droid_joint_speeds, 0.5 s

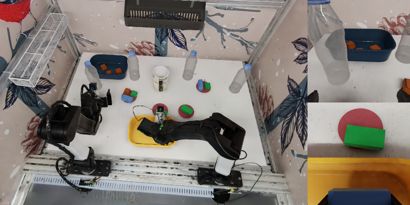R joints 68 101 56 -26 34 60, 224 -13 51, 62 2 -78, 3 -100 -1, 63. L joints -1 89 13 65 -6 0, 372 315 116, 97 9 -22, 9 -100 -2, 91. Camera -192 -7 946, 53 3 -85, 7 -100 1

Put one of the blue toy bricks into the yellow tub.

[0.00, 0.07, -0.06, 0.11, 0.00, 0.00, 0.76, 0.00, 0.00, 0.00, 0.00, 0.00, 0.00, 0.00]
